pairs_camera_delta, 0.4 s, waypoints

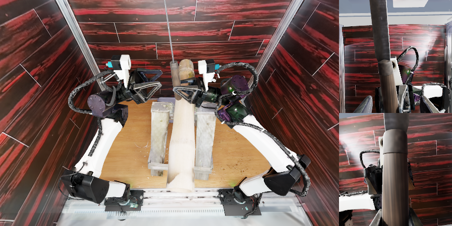R 25 -89 474, -97 -19 -18, 1 -71 70, 25. L -38 -108 436, 91 -28 -31, 3 78 -62, 54. Camera 878, -1 -63 -78

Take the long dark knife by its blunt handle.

R: position x=+11 y=-10 z=-24 rotation rx=+4.8 ry=-1.8 rz=+4.0 grip=-25 | L: position x=+1 y=-3 z=-2 rotation rx=-1.3 ry=+0.6 rz=-0.1 grip=-1
